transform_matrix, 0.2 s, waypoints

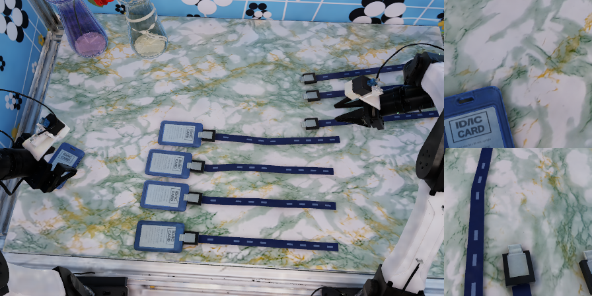R 427 -276 75, 7 83 -55, 100 -7 3, 31. L 298 374 78, 37 -37 -85, -66 -75 4, 80. Camera 3 -5 852, 39 1 -92, 1 -100 -1
right matrix: 0.014 0.997 0.071 0.427 0.548 -0.067 0.833 -0.276 0.836 0.028 -0.548 0.075; gripper: 0.031
left matrix: 0.651 -0.662 0.370 0.298 -0.548 -0.748 -0.375 0.374 0.525 0.042 -0.850 0.078; gripper: 0.080

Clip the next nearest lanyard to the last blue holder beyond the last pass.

right matrix: 0.029 0.999 0.043 0.427 0.526 -0.052 0.849 -0.271 0.850 -0.002 -0.527 0.065; gripper: 0.032
left matrix: 0.719 -0.537 0.441 0.292 -0.464 -0.844 -0.270 0.405 0.517 -0.011 -0.856 0.081
